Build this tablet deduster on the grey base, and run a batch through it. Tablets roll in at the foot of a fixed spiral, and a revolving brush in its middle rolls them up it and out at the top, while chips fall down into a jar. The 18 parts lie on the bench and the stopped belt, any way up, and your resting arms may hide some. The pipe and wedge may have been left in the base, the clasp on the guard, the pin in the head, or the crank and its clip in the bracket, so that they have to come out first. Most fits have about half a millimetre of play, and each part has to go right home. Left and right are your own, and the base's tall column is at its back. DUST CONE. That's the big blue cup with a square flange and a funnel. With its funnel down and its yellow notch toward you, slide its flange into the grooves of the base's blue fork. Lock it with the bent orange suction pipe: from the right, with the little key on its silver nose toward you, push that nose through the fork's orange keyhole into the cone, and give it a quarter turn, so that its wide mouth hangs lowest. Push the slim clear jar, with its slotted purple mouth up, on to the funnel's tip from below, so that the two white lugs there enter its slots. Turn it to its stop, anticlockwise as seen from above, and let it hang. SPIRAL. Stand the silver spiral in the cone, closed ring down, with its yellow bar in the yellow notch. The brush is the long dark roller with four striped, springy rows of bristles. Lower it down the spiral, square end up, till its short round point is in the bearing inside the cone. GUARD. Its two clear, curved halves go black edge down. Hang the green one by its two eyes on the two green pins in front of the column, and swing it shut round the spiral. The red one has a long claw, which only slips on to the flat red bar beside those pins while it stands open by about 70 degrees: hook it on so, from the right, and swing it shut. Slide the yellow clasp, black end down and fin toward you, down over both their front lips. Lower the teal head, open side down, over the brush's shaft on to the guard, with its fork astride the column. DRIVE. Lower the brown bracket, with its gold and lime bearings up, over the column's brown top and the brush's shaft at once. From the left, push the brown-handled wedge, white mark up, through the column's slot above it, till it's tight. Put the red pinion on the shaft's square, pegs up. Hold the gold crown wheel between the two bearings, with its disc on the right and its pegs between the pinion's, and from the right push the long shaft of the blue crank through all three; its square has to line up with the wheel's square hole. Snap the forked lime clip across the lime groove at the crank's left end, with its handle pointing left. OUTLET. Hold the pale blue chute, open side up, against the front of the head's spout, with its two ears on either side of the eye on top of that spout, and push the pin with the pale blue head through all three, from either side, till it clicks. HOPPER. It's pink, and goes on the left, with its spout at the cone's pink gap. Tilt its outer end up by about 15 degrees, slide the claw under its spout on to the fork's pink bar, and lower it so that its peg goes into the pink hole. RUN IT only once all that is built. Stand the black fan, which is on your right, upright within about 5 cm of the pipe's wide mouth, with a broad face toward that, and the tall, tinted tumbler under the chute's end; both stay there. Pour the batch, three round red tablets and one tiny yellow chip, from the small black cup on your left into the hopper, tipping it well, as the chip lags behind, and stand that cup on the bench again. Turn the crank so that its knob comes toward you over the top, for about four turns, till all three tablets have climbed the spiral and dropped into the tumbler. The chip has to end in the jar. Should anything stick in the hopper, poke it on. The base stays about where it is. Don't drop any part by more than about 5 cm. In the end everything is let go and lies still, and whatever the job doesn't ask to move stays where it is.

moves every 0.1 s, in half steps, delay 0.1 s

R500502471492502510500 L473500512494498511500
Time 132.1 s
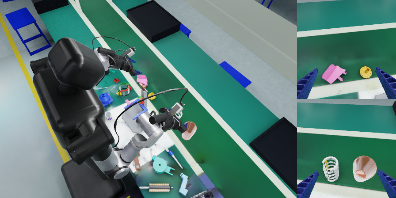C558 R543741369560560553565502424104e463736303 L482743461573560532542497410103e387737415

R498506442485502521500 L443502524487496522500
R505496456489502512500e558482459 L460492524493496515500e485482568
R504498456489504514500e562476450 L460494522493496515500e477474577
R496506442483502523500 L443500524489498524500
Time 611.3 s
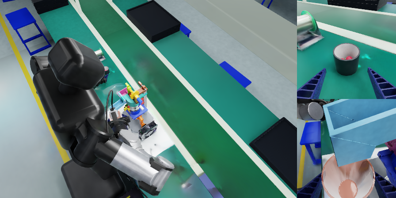C558 R446769384468550580593499537079e507698284 L409800499538526589592500461075e359732397

R499518506
R499514504500498500490
R499512504
R501510504e490512492
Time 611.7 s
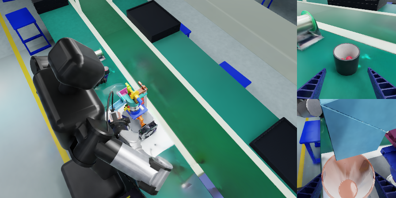C558 R446772384467550580592499538079e505701284 L409800499538526589592500461075e359732397

R499510504e488514489
R502510502
R500508502
R502504502
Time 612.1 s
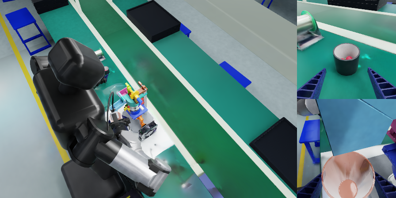C558 R446774384467550580592500538079e504702283 L409800499538526589592500461075e359732397

hold
hold
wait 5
R500502502
R498504502
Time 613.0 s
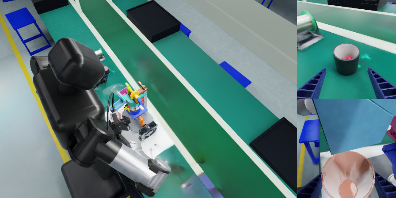C558 R446774385467550580592499538079e504703283 L409800499538526589592500461075e359732397

R498506500
R500508498
R500508500
R500506500
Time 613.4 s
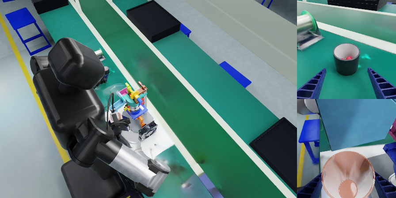C558 R446775385467550580592499538079e503703283 L409800499538526589592500461075e359732397

R500504498
R502504498
R502504498
R502504498
R502504498
R500500500
hold
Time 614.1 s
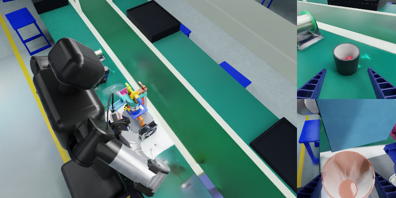C558 R446775385467550580592499538079e503704283 L409800499538526589592500461075e359732397

hold
hold
hold
R500500500500500500524
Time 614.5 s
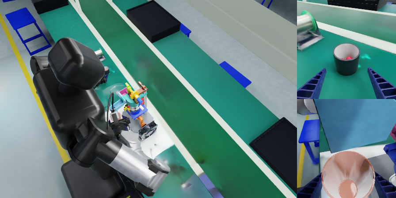C558 R446775385467550580592499538079e503704284 L409800499538526589592500461075e359732397

R500500500500500500524
R500500500500500500518
hold
hold
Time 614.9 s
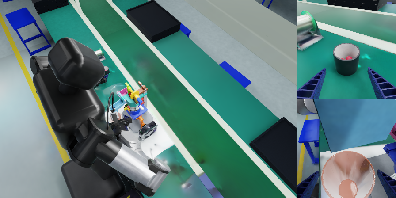C558 R446775385467550580592499538102e503703284 L409800499538526589592500461075e359732397

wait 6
L507504516
L511508527
L512506527
L508506520
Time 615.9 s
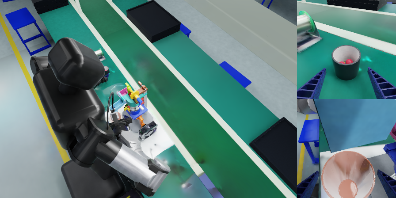C558 R446775385467550580592499538102e503703284 L411801502538526589592501460075e361733400

L506504518
L505504515498498500500
L503504513
L504504511e497498522
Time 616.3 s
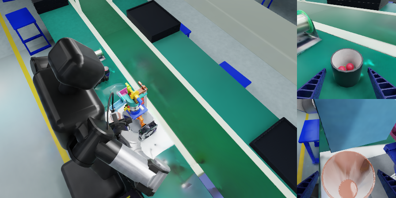C558 R446775385467550580592499538102e503703284 L412802505537526589592500461075e362733403

L504504511e497498524
L508504508
L507504506
L503502505500500500462
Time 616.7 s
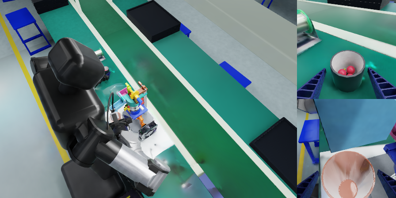C558 R446775385467550580592499538102e503703284 L413803507537526589592500461069e363733406

L502500500500500500462
L502500500500500500475
L502500500500500500485
L502500500500500500485
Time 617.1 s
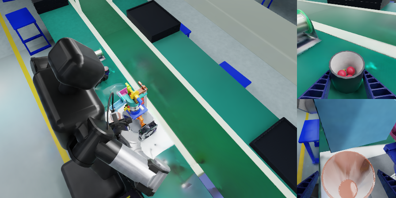C558 R446775385467550580592499538102e504702283 L413803508537526589592500461052e362733405

L502500500500500500485
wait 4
R505488489 L500476500
R509478479 L500452500
R511464470 L503428495502506498490
R512456464 L507422487502510498490
R527454463501496496500 L513440476500520500490
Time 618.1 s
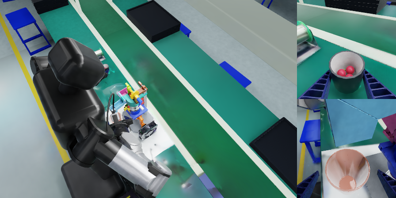C558 R449767378467550580592499539102e505694277 L415790505543527586590501456052e356730400

R538452467501492494500 L523458468500528498490
R532464476501494496500 L519478471500524500490
R539474482497490495500 L522482466500526502490
R555476481493486492500 L527474461500532500490
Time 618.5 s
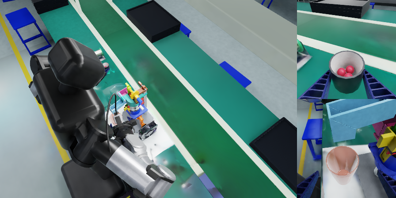C558 R455761374464552578590497544102e507682274 L418785500556527579582500442052e347724403

R552482489496488491500 L521480468502524500490
R551502493489484494500 L525482462500526502490
R559514492479476495500 L530472455500534500490
R577504492479480491500 L528468457502536500490
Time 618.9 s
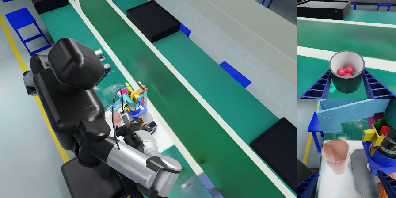C558 R467760371455561566582499557102e512667280 L424778492573526563565500424052e338713415

R579490487484484490500 L526478455500534502490
R563488485488488491500 L520482463498526500490
R560478487490492492500 L519482467498524500490
R559468484491494494500 L520482465500526500490
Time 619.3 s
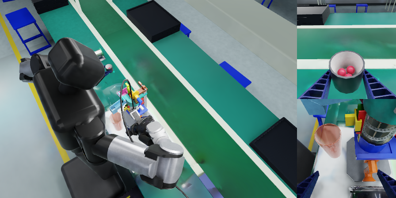C558 R478757368453568556577501564102e513658284 L428775486583526550552500414052e335704426

R565466485491494494500 L522480466500526500490
R554456489493496494500e485482474 L522480464500526500490
R548444494495500495500e483486468 L525476462500528500490
R540448496 L522480466500526500490
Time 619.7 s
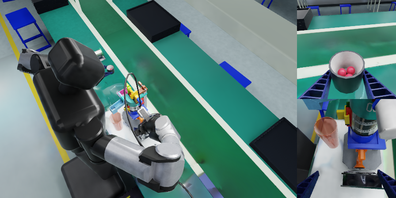C558 R489747365454573551575502566102e510652280 L433770479591526531532500405052e336696436

R529444500 L521480468500524500490
R522434503502504500500 L520480465500524500490
R520428504504506501500 L522478466500526500490
R515428505504506501500 L522478466498528500490
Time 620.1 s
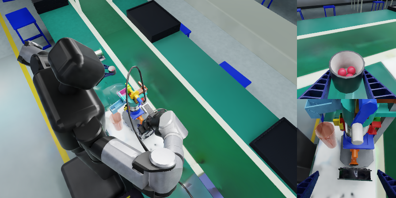C558 R494734365455572553577502564102e506648275 L437765472595526514515500401052e339689444

R513426507504506501500 L522478466498528500490
R511430506504504499500e483496476 L517480469500524500490
R492464527e500504498 L521476462500530500490
R473498547502502500500 L527470453500536500490
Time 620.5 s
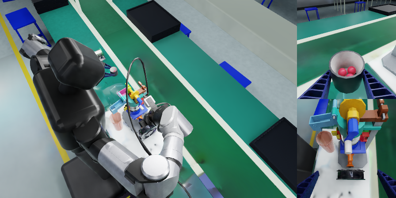C558 R495723368457571556579500561102e504647272 L441761465597526497497499400052e343684450

R475508531 L528468455502538500490
R490502508 L529470453500538500490
L528468455500538500490
L528468455500538500490
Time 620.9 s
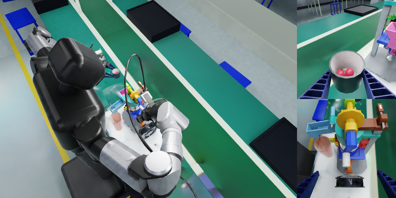C558 R492724372456570556579500562102e506647275 L447755456592526471470499405052e350680457

L528468457500538500490
L528468457500538500490
L528468457502536500490
L528468457502536500490
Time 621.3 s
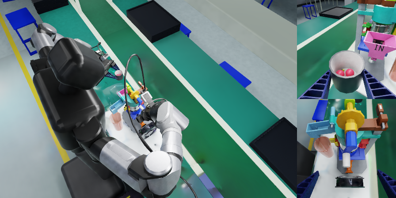C558 R492724372456570556579500562102e506647275 L454747445579526444442499418052e359679462

L528466457500538500490
L530466457500538498490
L533476450500532498490
L536486448500522500490
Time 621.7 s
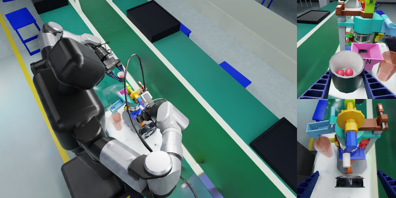C558 R492724372456570556579500562102e506647275 L459742436564526428425500433052e366681465

L523492462498514500490
L517500469498506500490e511518498
L517508469
L517504469
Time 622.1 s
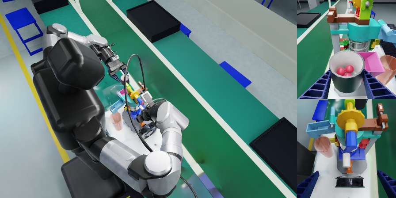C558 R492724372456570556579500562102e506647275 L464742429560526424422499438052e371684465

L512504474
L509504479
L506504483
L505504485500502500490
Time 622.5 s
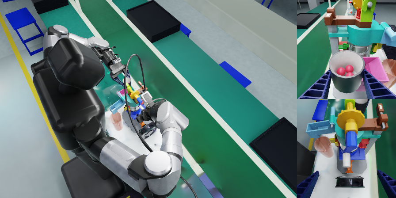C558 R492724372456570556579500562102e506647275 L467742425560525424422500438052e371686465

L503504486
L503502488
L503502488
L505504487
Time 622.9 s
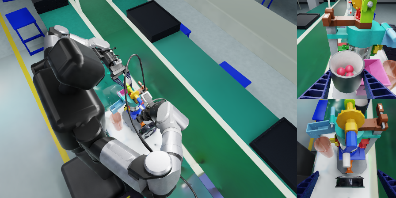C558 R492724372456570556579500562102e506647275 L468743424560525424422500438052e372686465

L502502490
L499502494
L498502498
hold
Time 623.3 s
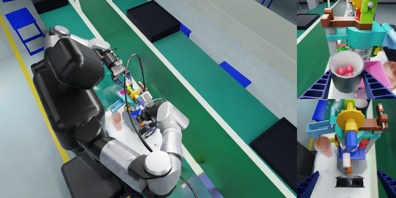C558 R492724372456570556579500562102e506647275 L468743423560526424421499438052e372686465

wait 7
L502498498512502492490
L502496498522502482490
L503490503527500477490
L503492505529500478490
L503492505529500478490
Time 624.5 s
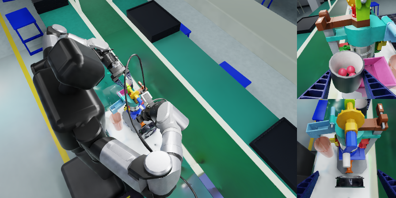C558 R492724372456570556579500562102e506647275 L469742423563531429422522441052e369684465

L503492505529500478490
L501494504529500478490
L502492502529500478490
L502494502529500478490
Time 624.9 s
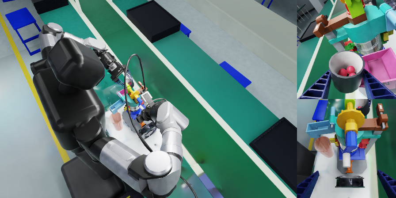C558 R492724372456570556579500562102e506647275 L470741424569535437429550450052e363681464

L502494502529500478490
L500496502529500478490
L498496500529500478490
L498496500529500478490
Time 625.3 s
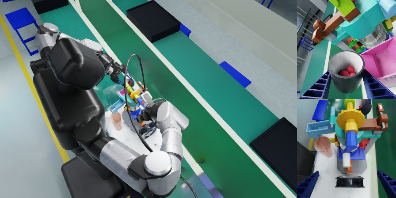C558 R492724372456570556579500562102e506647275 L470740425575536445440571464052e358681461

L500496498529500478490
L500496498527500477490
L498498498527500477490e465532472
L498500500529498478490
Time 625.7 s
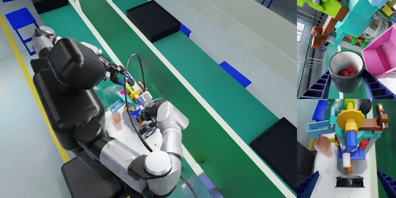C558 R492724372456570556579500562102e506647275 L470740425581534452453586482052e353685457

L498496498530498476490
L497498497525500481490
L498500498518500483490
L500498500516498485490
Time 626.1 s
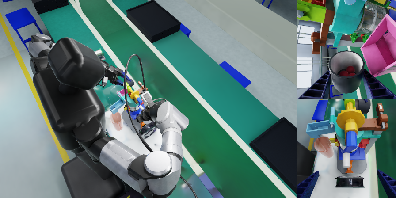C558 R492724372456570556579500562102e506647275 L470740424586530458465594497052e347692451

L498500500515498489490
L498500500515500489490
L498500498515500489490
L498500500515500489490
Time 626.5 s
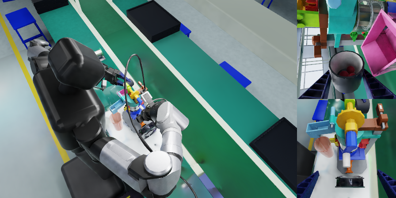C558 R492724372456570556579500562102e506647275 L469741423588527461473596507052e344696446

L498500500515500489490
L498500500515498489490
L496500499515498489490
L497498497515500489490
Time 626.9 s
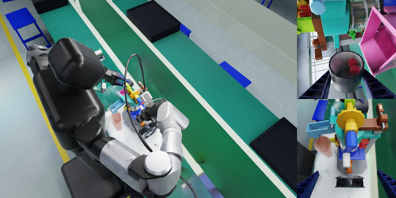C558 R492724372456570556579500562102e506647275 L469741423590525464480597516052e342700441

L497496497515500489490
L496496499517500487490
L496496499519500486490
L496498499522498482490
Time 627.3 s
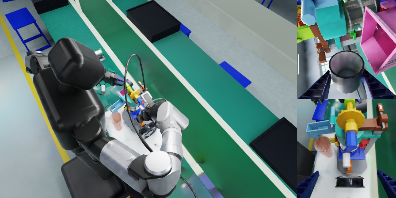C558 R492724372456570556579500562102e506647275 L469740422592520466490595529052e340705433

L494498499525498481490
L493498496527498481490
L493498496529498480490
L493500496527498479490
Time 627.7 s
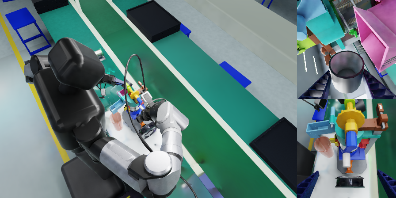C558 R492724372456570556579500562102e506647275 L468739420595512470504588548052e339712422

L494502499525498481490
L492504498525498481490
L492504498525500481490e525540422
L492504498524500483490e531540423
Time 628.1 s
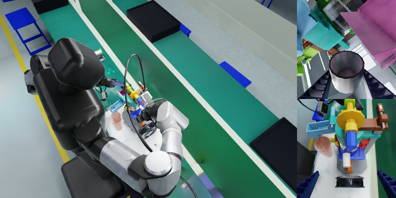C558 R492724372456570556579500562102e506647275 L466739418596502471518574565052e342720408

L493502503522496482490
L495502503512498490490
L499504504
L499500504
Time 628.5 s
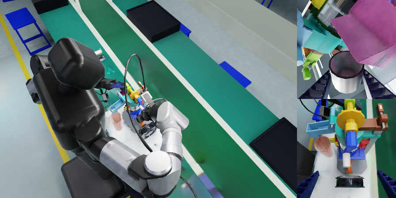C558 R492724372456570556579500562102e506647275 L466739418596499472522568570052e346723401

hold
Le502502492
Le502502492
hold
